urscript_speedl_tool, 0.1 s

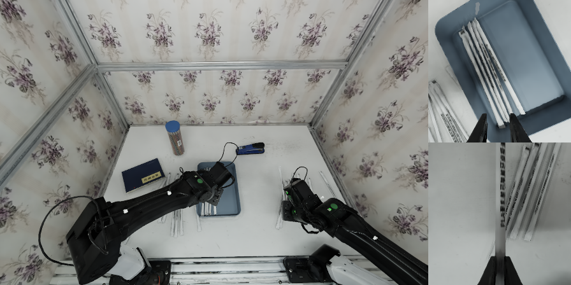R 283 698 248, -1 92 39, 99 5 -10, 7. L -19 676 315, 9 91 41, 91 10 -41, 23. Camera 789, 0 76 65, 100 0 0

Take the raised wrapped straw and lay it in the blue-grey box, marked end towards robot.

speedl(in_tool([0.081, -0.152, 0.056, 0.69, -0.28, -1.09]), a=5) # right
rq_move(239) # right
speedl(in_tool([-0.057, -0.033, 0.000, -0.34, 0.13, 1.41]), a=5) # left
rq_move(171) # left
